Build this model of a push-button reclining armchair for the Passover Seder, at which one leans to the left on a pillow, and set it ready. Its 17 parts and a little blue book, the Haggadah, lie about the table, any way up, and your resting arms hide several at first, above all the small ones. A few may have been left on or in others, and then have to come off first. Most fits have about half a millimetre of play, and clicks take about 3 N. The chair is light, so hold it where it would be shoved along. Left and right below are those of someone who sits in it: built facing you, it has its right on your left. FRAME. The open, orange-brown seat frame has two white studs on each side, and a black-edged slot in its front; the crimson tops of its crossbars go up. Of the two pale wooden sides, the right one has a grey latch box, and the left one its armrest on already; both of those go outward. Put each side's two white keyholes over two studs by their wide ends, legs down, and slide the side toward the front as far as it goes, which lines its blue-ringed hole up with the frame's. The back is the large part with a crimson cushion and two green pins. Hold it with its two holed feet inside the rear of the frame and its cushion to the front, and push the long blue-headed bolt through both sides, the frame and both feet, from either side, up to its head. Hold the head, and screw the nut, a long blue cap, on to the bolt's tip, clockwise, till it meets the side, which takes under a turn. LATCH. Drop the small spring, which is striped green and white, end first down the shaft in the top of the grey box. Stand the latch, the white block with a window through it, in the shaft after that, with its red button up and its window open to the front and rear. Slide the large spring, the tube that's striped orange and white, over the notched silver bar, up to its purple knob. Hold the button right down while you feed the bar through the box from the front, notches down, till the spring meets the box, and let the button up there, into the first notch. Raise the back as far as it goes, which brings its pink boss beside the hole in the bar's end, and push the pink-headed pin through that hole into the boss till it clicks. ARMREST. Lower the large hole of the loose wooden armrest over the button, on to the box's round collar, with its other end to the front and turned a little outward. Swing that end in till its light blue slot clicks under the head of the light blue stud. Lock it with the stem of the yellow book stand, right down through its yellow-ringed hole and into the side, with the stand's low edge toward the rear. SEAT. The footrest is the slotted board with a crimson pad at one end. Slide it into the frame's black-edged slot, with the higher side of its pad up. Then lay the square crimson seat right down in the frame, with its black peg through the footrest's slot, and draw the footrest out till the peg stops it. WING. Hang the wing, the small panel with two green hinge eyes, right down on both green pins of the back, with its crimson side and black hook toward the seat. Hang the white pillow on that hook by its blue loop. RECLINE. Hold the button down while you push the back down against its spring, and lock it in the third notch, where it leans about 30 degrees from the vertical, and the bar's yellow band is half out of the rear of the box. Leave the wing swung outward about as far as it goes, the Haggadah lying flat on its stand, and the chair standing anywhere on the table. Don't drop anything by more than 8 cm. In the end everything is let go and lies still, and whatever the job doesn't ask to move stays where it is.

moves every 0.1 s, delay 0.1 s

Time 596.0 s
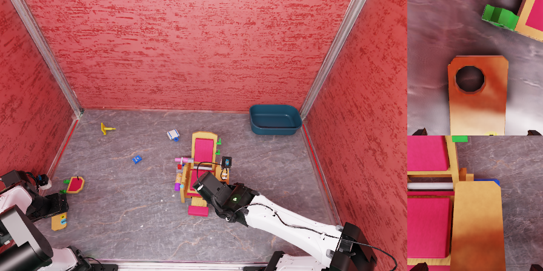C551 R522683343506571571600499492073 L372710328494597523593497536072

L497509506
L497507506
L498506505
L498506505
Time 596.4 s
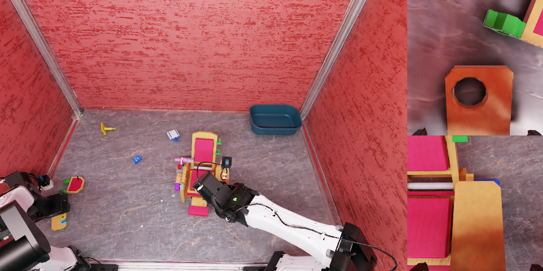C551 R522683343506571571600499492073 L371713329494597524593497536072

L498507505
L498505504
L499503504
L499500503
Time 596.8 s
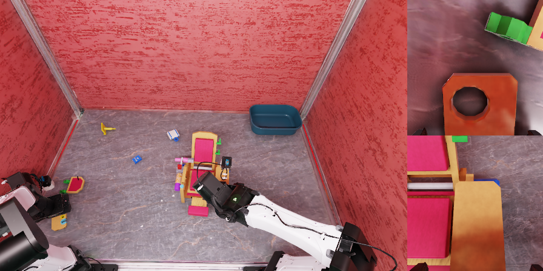C551 R522683343506570571600499492073 L371716330494597524593497536072

L500500502
hold
L501500501500501500465
L501500501500501500465
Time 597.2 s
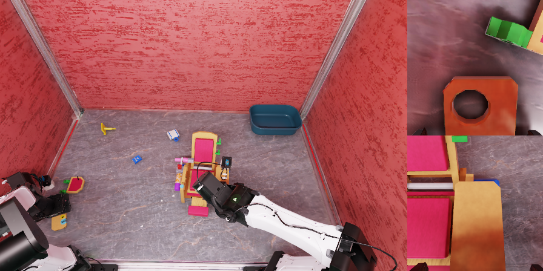C551 R522683343507570571600499492073 L370716330493597525593497536072

L500500501500501500482
L500500500500500500490
L500499500500500500490
L500499500500500500490
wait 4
R499496496 L500492500
R499492492 L500484500
R500493493 L507475502500502500490
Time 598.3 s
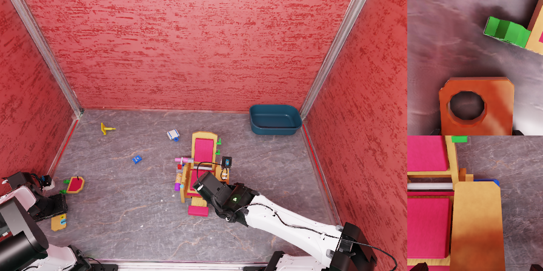C551 R522683343507570571600498492073 L371716330494597524593497536048

R500493497 L512467506501503501490
R499496502 L524468510501505501490
R498498505 L533474510501506500490
R497500505 L534481508500505499490
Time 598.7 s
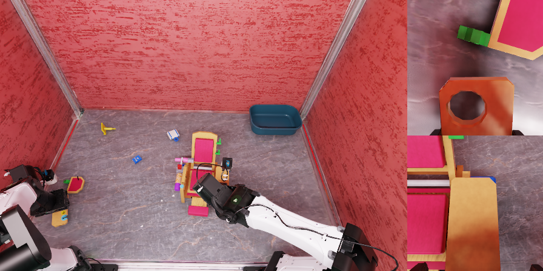C551 R523683342508571570600497492073 L376708333494597525595498530048

R496500504 L535482508499504499490
R496501502 L535482510499504499490
R496502501 L536480512500504500490
R497502500 L524482509
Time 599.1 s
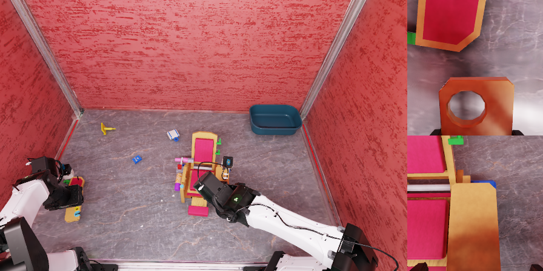C551 R523682343507570571600499491073 L388705335498597524598497521048

R497502500 L524482509501501500490
R497502500 L527481511501502500490
R497502500 L534479515502504501490
R498502500 L525482511
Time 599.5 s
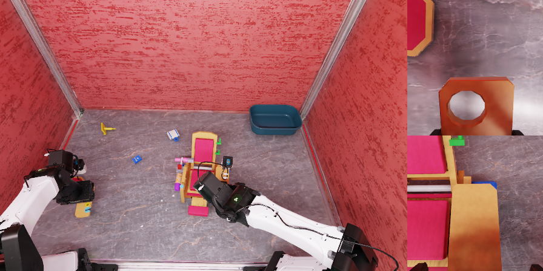C551 R522682344507570571600499491073 L400701338501597523599496512048

R498502500 L523483509501501501490
R498502499 L525483508500502501490
R498501499 L534480512501505501490
L525485509
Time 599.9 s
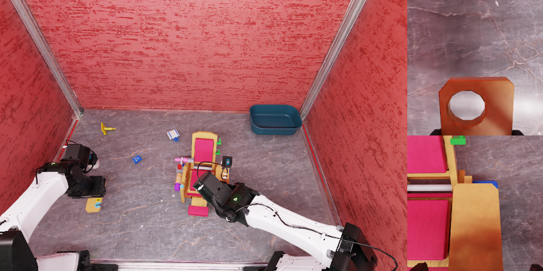C551 R522683344507570571600499491073 L411696341502597524600497505048

L524486507500501500490
L526485508500502500490
L535482511500504501490
L526485509
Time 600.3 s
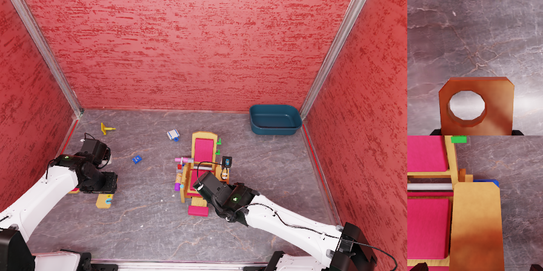C551 R522683344507570571600499492073 L421693344504597524600496497048

L524486508500502501490
L526486508500502501490
L534483511501504501490
L526485509501503500490
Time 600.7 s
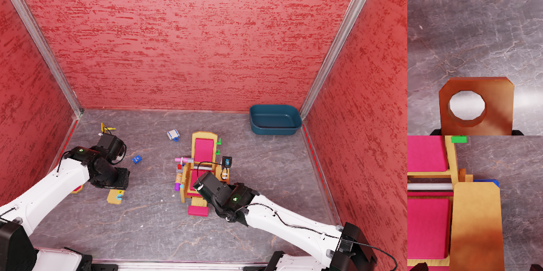C551 R522683344507570571600499492073 L432689346506597523599497490048

L524486508501503501490
L526486507500503501490
L535484509500505501490
L527487507501503500490
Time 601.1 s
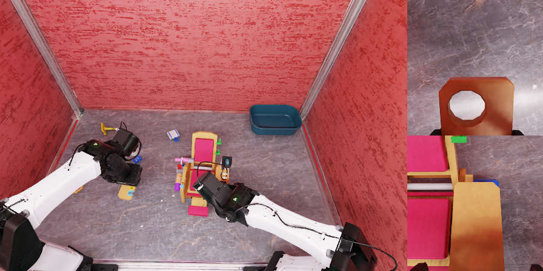C551 R522683344507570571600499492073 L443685348508597523598496483048

L525487507501503501490
L527487506500503501490
L536485509501505501490
L528488506501504501490
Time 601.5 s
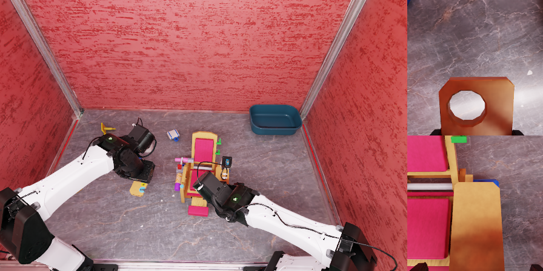C551 R522683344507570571600499492073 L454682350510597523597496476048

L525488506500504501490
L526487507500504502490
L534485511501505501490
L537486509501506501490
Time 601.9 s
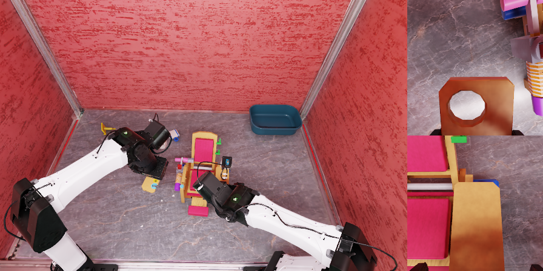C551 R522683344507570571600499492073 L465678352512597523595496469048

L531488507500506501490
L523490506500504502490
L514492504500503502490
L512496503500503502490
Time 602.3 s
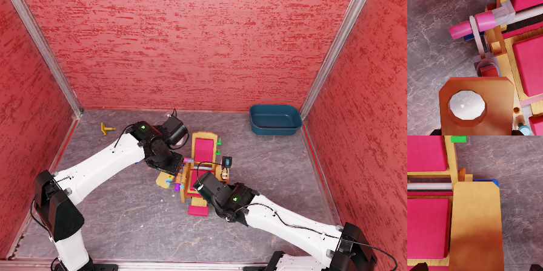C551 R522683343507570571600499492073 L477675354514596523592495462048

L510499503
L510500504500502501490
L509500504
L505499504
